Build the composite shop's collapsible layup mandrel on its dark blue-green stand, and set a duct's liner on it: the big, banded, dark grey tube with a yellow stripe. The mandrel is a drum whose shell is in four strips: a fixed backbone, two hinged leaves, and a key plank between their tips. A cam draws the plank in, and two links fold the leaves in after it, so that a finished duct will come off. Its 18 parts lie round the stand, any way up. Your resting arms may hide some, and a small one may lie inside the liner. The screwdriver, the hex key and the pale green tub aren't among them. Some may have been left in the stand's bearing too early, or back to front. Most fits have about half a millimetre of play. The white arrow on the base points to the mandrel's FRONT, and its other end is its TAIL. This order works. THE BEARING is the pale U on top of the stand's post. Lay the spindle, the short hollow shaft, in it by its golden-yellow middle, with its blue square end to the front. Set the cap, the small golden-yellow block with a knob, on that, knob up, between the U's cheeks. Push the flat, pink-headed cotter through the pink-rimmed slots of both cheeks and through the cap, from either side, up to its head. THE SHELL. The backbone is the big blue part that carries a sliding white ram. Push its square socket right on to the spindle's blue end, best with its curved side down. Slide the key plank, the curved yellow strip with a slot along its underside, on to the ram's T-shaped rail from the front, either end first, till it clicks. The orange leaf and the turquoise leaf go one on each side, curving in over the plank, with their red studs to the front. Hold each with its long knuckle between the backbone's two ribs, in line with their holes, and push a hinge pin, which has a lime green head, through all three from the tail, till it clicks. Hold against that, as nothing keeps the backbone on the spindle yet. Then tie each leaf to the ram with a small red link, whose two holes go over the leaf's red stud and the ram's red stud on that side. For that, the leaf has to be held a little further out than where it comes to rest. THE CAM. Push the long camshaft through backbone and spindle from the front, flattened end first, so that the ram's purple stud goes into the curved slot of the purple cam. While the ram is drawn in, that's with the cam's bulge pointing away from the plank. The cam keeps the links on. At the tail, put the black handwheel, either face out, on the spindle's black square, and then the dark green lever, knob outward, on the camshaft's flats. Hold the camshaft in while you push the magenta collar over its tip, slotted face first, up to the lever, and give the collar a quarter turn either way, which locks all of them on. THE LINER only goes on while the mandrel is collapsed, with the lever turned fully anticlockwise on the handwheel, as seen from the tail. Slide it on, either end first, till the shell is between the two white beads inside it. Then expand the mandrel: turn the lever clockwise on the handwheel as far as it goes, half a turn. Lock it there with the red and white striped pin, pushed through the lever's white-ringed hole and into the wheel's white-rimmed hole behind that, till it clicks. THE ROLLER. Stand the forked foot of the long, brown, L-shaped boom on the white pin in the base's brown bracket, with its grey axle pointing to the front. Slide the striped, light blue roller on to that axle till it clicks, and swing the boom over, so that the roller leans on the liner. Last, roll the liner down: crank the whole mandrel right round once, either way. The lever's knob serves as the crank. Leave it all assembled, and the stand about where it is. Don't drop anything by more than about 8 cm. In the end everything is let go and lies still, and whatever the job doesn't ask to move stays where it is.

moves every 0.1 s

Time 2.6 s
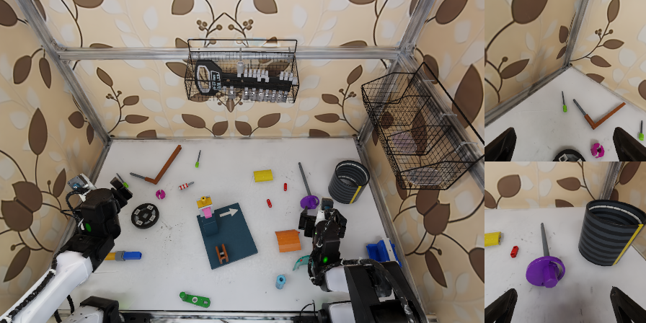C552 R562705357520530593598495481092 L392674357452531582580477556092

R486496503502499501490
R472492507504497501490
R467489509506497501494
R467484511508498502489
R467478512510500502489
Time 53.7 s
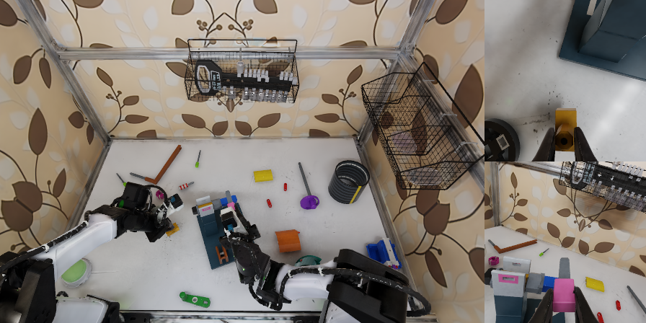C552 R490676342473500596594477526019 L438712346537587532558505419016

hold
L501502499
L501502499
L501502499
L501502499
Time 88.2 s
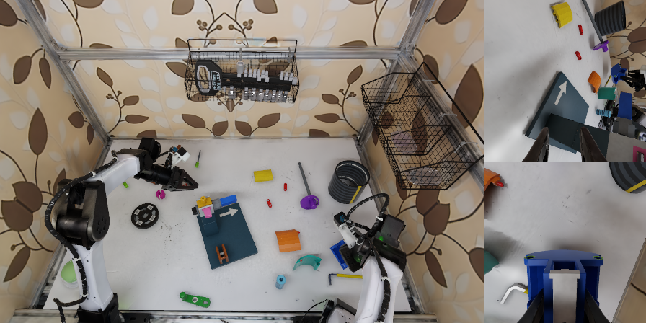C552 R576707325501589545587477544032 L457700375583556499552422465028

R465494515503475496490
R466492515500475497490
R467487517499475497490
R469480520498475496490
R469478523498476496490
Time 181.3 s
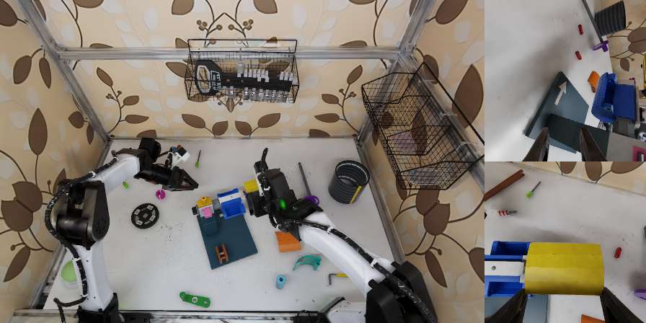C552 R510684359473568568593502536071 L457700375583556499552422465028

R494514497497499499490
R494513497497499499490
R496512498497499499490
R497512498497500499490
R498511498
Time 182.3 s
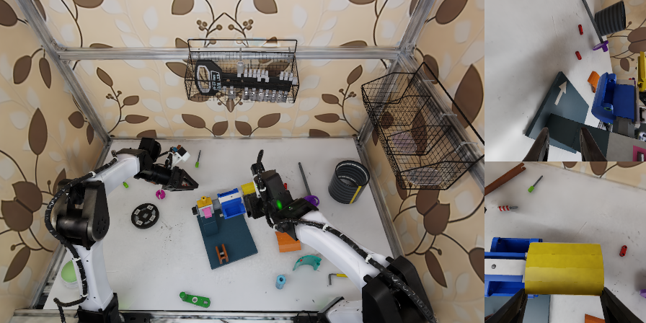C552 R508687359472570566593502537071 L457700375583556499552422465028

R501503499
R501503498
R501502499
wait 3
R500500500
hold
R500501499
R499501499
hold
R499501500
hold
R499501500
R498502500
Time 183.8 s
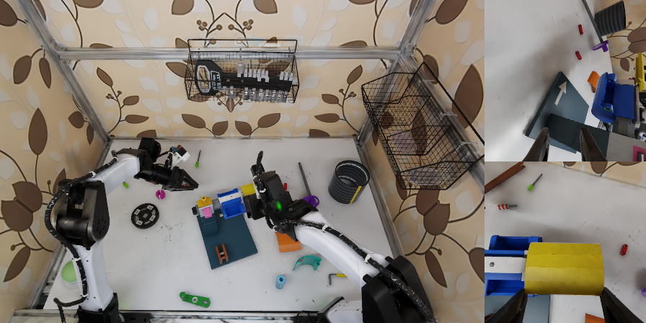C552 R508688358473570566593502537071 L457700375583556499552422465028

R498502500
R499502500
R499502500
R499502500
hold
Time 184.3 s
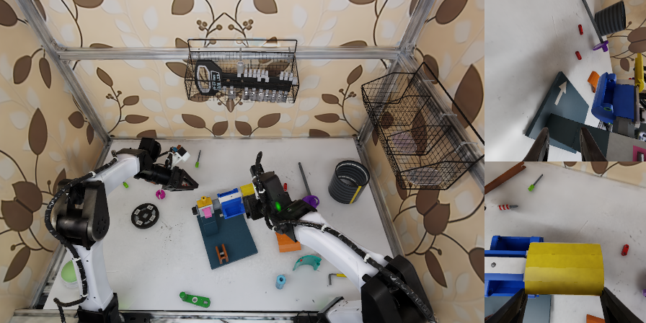C552 R508688358472570566593502537071 L457700375583556499552422465028

hold
R499501499
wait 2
R499501499
R499500499
R498500499
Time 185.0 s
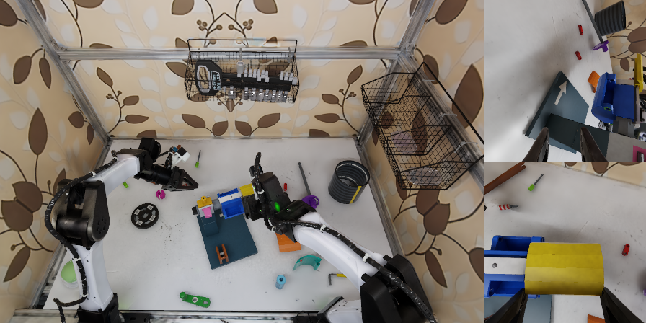C552 R507688358473570566593502537071 L457700375583556499552422465028

hold
hold
R499500500
R498500499
R498499499
R497500499
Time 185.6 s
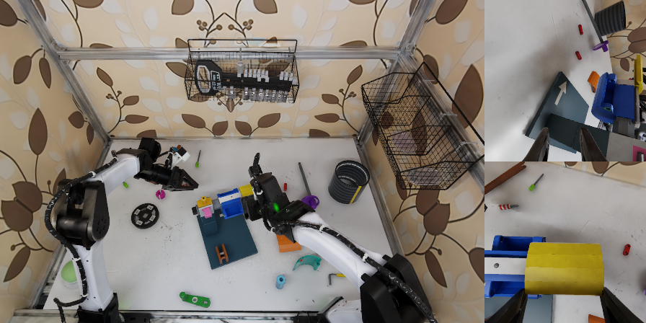C552 R507688358473570566593502536071 L457700375583556499552422465028

R497500499
R496499499
R495499498
R495499498
R497499499
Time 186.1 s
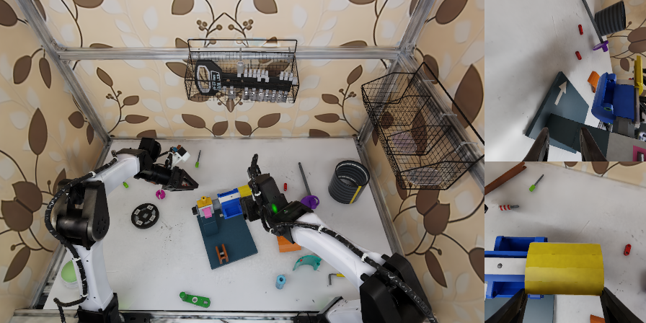C552 R506688357473569567593501536071 L457700375583556499552422465028

R497499499
R497499499
R497499499
R497499499
R498499499
R498500499
hold
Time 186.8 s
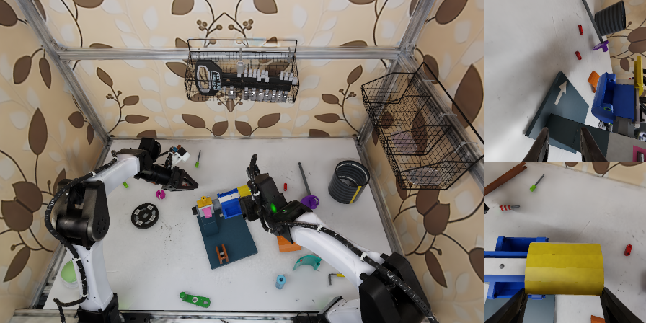C552 R505688358473570567593501536071 L457700375583556499552422465028

hold
hold
R499500499
R497500498499500500490
R495500497
R493500497
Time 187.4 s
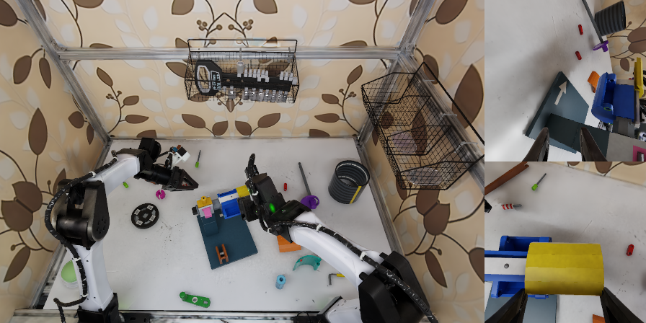C552 R504688357473570566593502537071 L457700375583556499552422465028

R494500497
R494500498499500501490
R495500498
R495500498
R496500498
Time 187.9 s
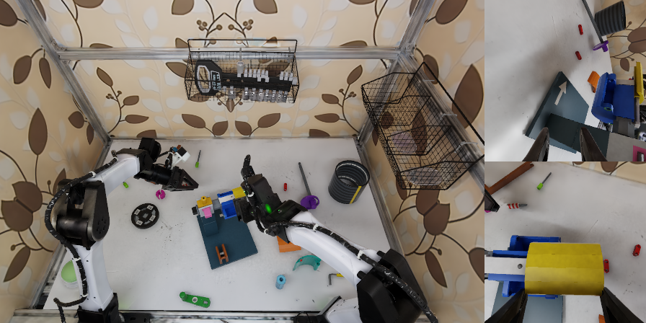C552 R501688356471571565593503538071 L457700375583556499552422465028

R498500499
hold
hold
hold
hold
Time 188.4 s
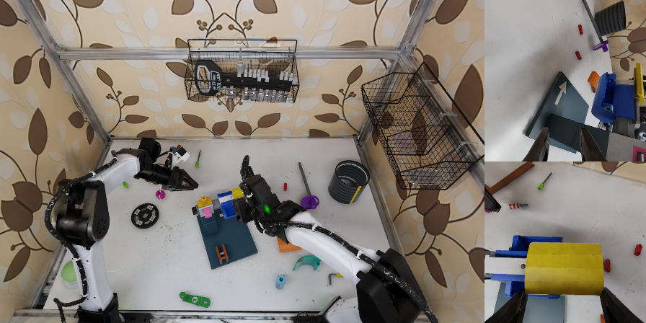C552 R501688356471571565593503538071 L457700375583556499552422465028

hold
R501500501500500499514
R501500501500500499512
R501500501500500499510
R501498501
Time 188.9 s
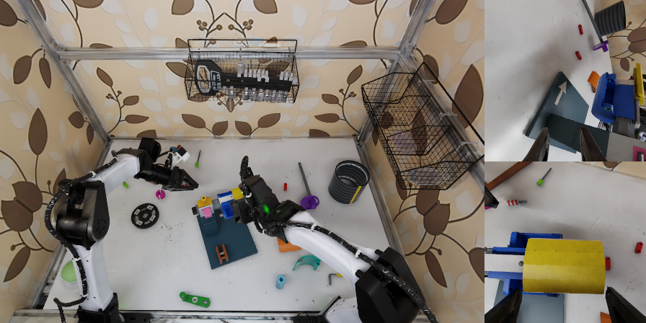C552 R501689355472572564593502538082 L457700375583556499552422465028

R500496502
R500496502
R498494504
R497493506503501501500
R495493507503501502500
R494496505
R492497503
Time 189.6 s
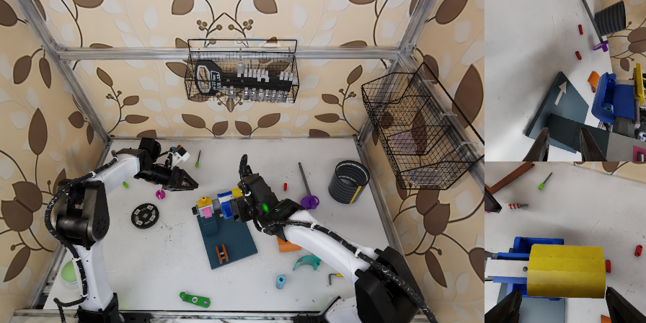C552 R500688356472571564593503538082 L457700375583556499552422465028

R491496502
R491496501501500502500
R492497501
R491498500500500503500
R489498498500499504500
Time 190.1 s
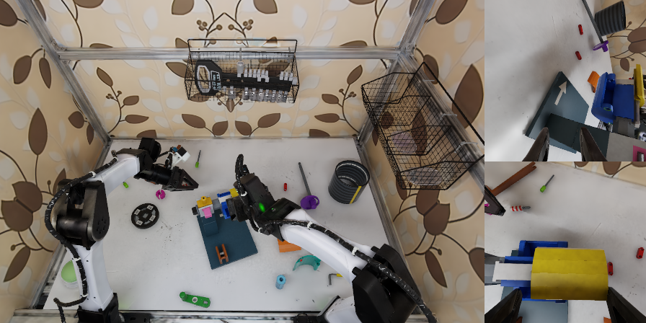C552 R498687356472570565593502537082 L457700375583556499552422465028

R487497497500497504500
R486497497500497505500
R484497496500496505500
R482496495500496505500
R480496494500496505500
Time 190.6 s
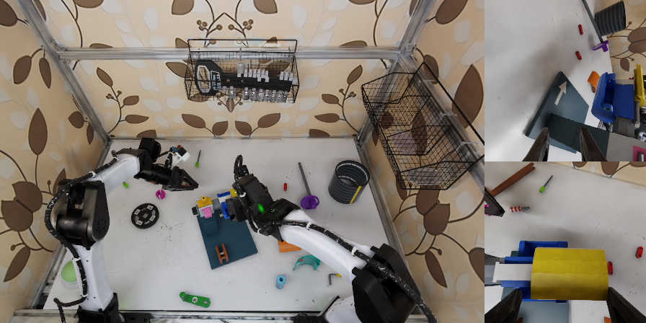C552 R497687356472570566593502537082 L457700375583556499552422465028

R477496493500496505500
R479496495500497505500
R482496496500498504500
R483497497500499504500
R483497496500499504500
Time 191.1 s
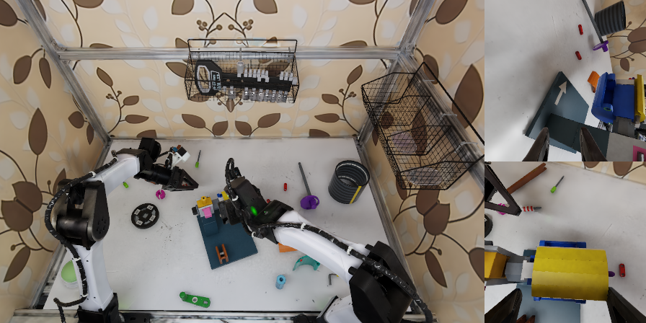C552 R491687353469570564592504540082 L457700375583556499552422465028

R484497497500500504500
R486497497500500503500
R488497498
R488497498
R486497497500499503500
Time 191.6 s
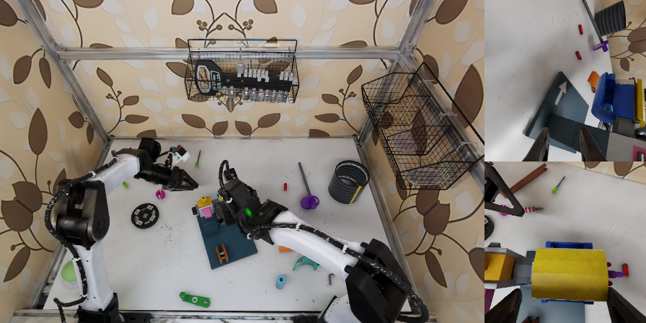C552 R489686353471570565592503538082 L457700375583556499552422465028

R485497496500498503500
R485497496500497504500
R485497496500497505500
R485496496499496505500
R485497496499496505500
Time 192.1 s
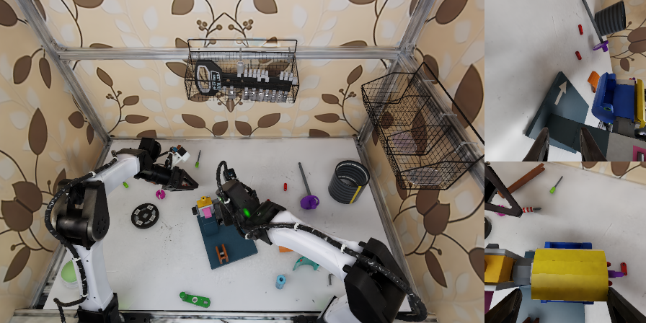C552 R489687353472570566593502537082 L457700375583556499552422465028

R485497496499496505500
R485497496499496505500
R486497496500496505500
R486497496500496505500
R487497496500496504500
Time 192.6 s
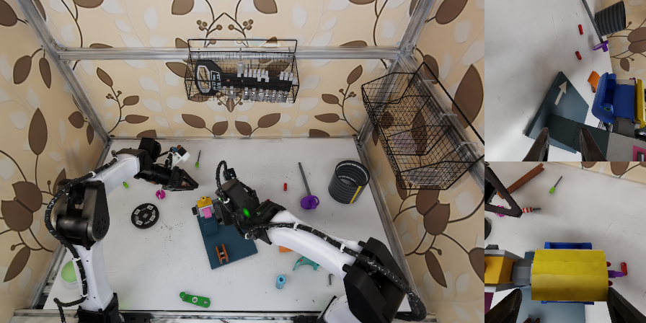C552 R489687353473570566593502536082 L457700375583556499552422465028

R487497496500496504500
R488497497500496504500
R488497497500495504500
R487497496500495504500
R487497497500495504500
R487497497500495504500
R488497497500496504500
R487497496500495504500
R488497497500495504500
R491498497500496503500
R495499498500498502500
R497499498
R500500498500498501500
R502499497499498500500
R505498495
R507494491
R510491487499499500500
R512482481
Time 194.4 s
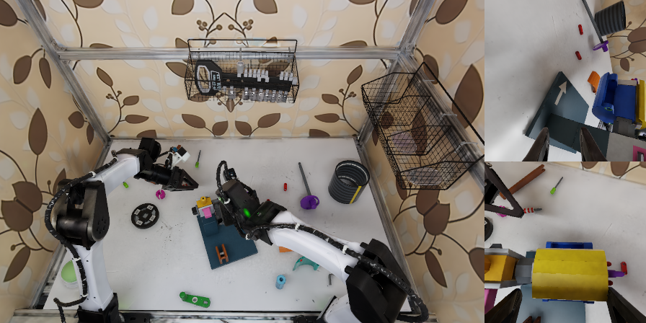C552 R489685352472570566593503537082 L457700375583556499552422465028

R514476476500499500500
R513482479
R512492483498500498500
R511504488496500497500
R510504491496501497500
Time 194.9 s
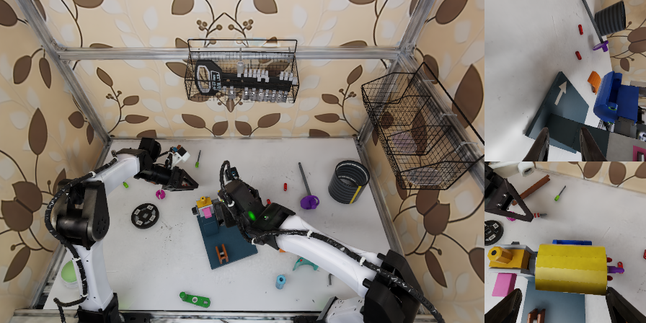C552 R490679349469567568592504538082 L457700375583556499552422465028

R510504491496501497500
R510504491496501497500
R513503495498502496500
R520500505501506496500
R518500508502506496500
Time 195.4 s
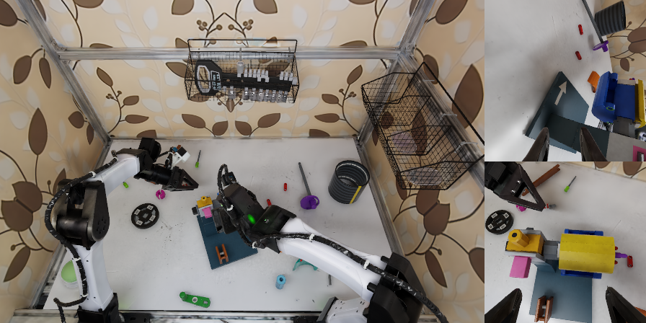C552 R488679344465570562590507542082 L457700375583556499552422465028

R514502508502505496500
R510503507502504497500
R506503504502502497500
R503503502
R501503501
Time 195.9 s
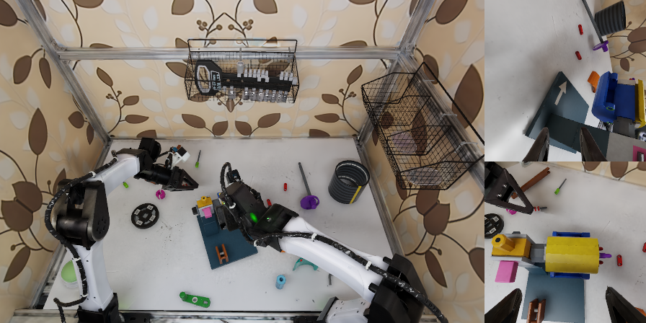C552 R491679346470570565592504538082 L457700375583556499552422465028

R500504500
R499504500
R499503500
hold
R498500500
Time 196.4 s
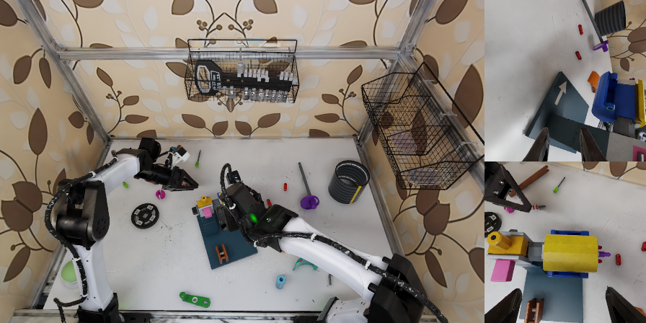C552 R492680346471570565592503538082 L457700375583556499552422465028

hold
hold
hold
R504505495499495494495 L498505511504496506500
R509510489498489487495 L496510522508492511500
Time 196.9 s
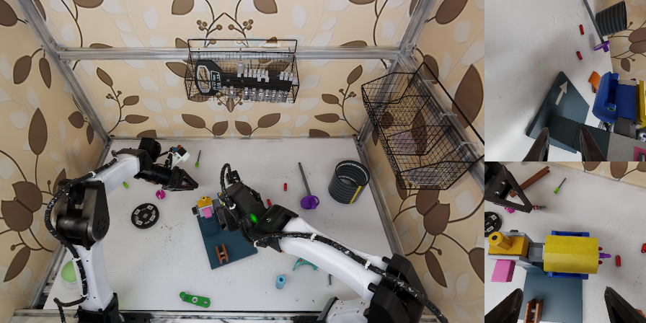C552 R492680346471570565592501540079 L456701376582558501554423466028

R514514484497485482491 L493514532512487516500
R517516480496483479494 L491516538515485519500
R519516479496481477492 L492514539517483519505
R520515478496480477494 L491509542519482519505
R521517478495480476491 L489505544520481519505
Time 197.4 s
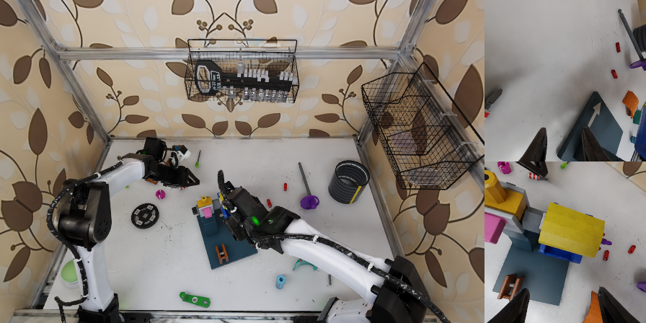C552 R497685341477578559579481558066 L454710387566572521574442466033

R521517477495480476494 L488502546521481519500
R521517477495480476492 L487501545522481518500
R522516477495480476494 L487502542521481518500
R522515478495481477491 L487503540520481517500
R522513478495481477494 L488503540520480517500
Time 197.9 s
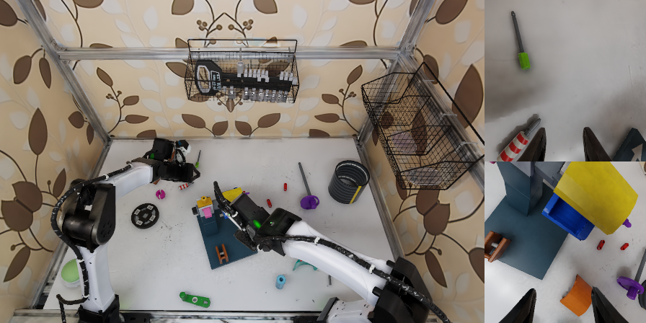C552 R504690335486585551557465574052 L451713399544577546590467471034

R522513478495481477492 L487506539520480516500
R522512478495481477494 L486512537519480516500
R523512479495481477492 L486518535517481515500
R523511479495481477494 L487520532516481515500
R524511479495481477492 L489520530516482514500
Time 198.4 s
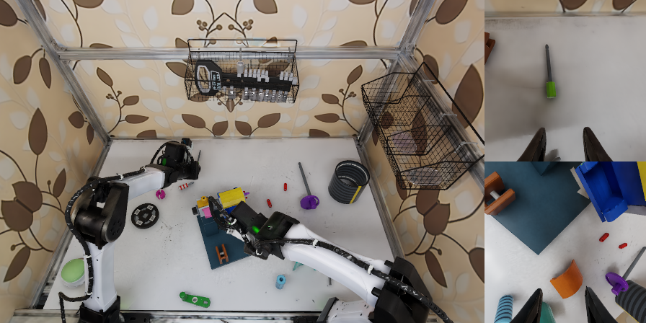C552 R509695330497589545529457586040 L449718409520573566598488483034

R524510479495481477494 L492518529516483513500
R525510479495481477492 L493511523513487509500
R525509480494481477494 L493502517510490506500
R525508481494481477500 L493492515508493503500
R525508481494481477500 L495489514508494501500
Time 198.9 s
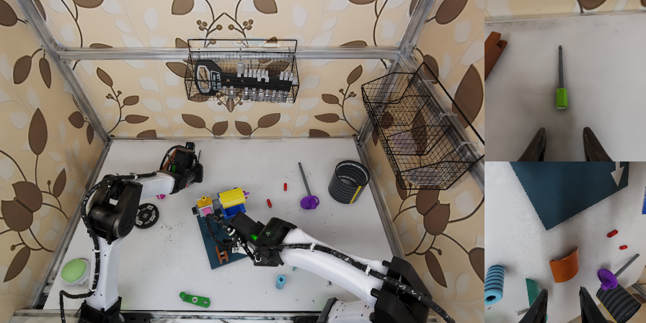C552 R515698325508590542498458591031 L448724413507569572600500490034

R526508481493481476500 L497491512507495500500
R526508481493481476500 L497491511506496500500
R527507482493481476500 L499493509505497500500
R527508482493481476500 L499497506503498500500
R528509483493481475500 L500501502
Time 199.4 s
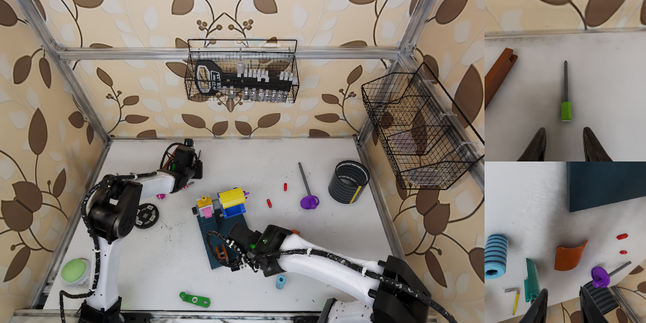C552 R521702320519589541469466589031 L447720416504565576600500494034

R527508484493481475500 L500504500
R527508484492481475500 L501504498
R527508485492481475500 L501502499
R527508485492482475500
R526508486493484477500
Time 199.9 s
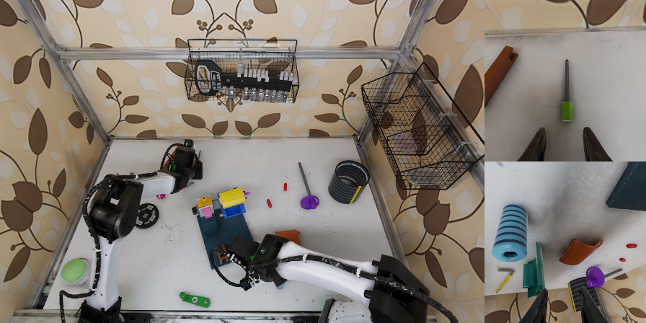C552 R527705316529586542444479580031 L447721416504565576600501495034

R524506488493487479500
R522505490494489482500
R520504490495491484500
R520504490495492485500
R519503490495493485500
